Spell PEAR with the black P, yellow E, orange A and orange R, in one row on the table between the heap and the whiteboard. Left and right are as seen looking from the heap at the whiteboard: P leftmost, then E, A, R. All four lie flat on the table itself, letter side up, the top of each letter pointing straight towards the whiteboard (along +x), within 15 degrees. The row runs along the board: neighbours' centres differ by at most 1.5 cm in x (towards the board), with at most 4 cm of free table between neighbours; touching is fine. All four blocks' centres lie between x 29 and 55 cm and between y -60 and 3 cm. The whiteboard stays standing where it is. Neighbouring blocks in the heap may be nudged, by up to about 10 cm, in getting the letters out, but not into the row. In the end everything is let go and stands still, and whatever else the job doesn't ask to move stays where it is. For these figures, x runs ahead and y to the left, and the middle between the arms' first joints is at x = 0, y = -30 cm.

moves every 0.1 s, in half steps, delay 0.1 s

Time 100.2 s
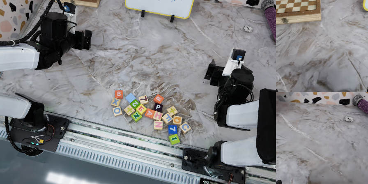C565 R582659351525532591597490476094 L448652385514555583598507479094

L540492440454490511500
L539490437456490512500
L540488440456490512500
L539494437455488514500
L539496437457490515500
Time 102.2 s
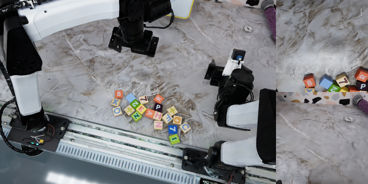C565 R582659351525532591597490476094 L500644349503599511597500475094

L505502468483498511500
L504502472486498510500
L501504473488498511500
L502502475489498509500
L502502477489500509500
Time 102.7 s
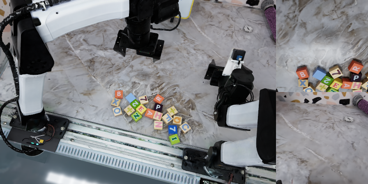C565 R582659351525532591597490476094 L503644345502600503597499476094

L501502479490500509500
L496502482490500509500
L493502485493498508500
L489502488495498509500
L489502490495498509500
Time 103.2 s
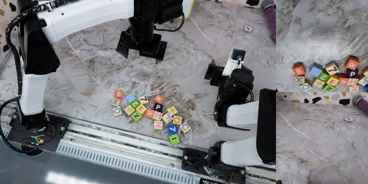C565 R582659351525532591597490476094 L505644344501600500597499475094

L489502490497498508500
L491502490497500508500
L493504491497500508500
L494504494498500506500
L494502498
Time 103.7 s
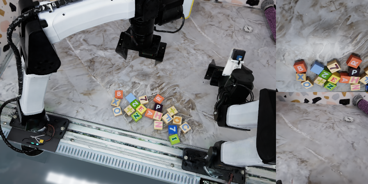C565 R582659351525532591597490476094 L504644343499600499597501476094

hold
hold
hold
hold
L509512486500500500460
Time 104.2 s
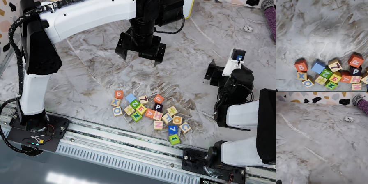C565 R582659351525532591597490476094 L504644342497600498597502476094

L516526472500502500460
L526544454500502500465
L534556444501502498485
L540554446502500494492
L545554450503500492500
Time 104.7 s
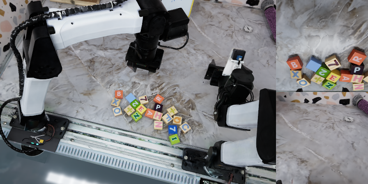C565 R582659351525532591597490476094 L506651334494600497596505473040

L547554451503498492500
L548560447503498492500
L546564448
L539562454501498496500
L535552466
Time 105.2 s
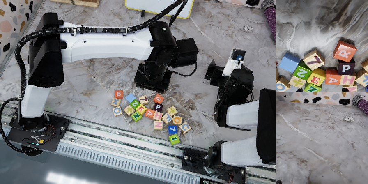C565 R582659351525532591597490476094 L513662321496600498596503471040

L528542474
L522536478501498498500
L515528486
L510526489
L510522489
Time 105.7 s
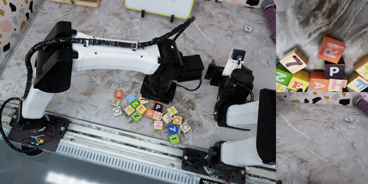C565 R582659351525532591597490476094 L517666317497600499596503472040

L511522487
L511524487
L511526487
L510524489
L510520491
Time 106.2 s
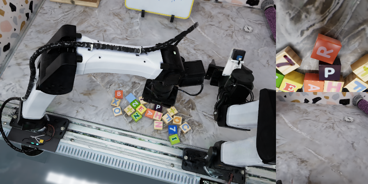C565 R582659351525532591597490476094 L518669315497600499596503472040

L506516494
L505512498
L503512499
L503512499
L503512499
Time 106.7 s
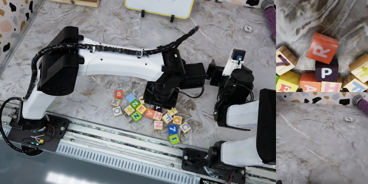C565 R582659351525532591597490476094 L519670314497600499596502472040

L500512500
L498510499
L498506499
hold
hold
